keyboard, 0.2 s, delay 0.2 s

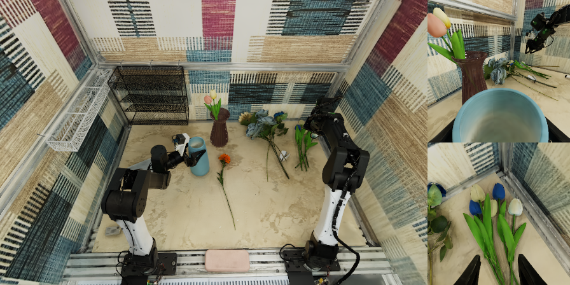R 503 745 687, 28 80 53, 85 5 -52, 42. L -70 695 536, 81 0 58, 58 -1 -81, 77. Camera 884, 0 78 62, 100 0 0

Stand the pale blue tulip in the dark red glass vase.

R> d1 f8 w3 k1 j1 L> x42
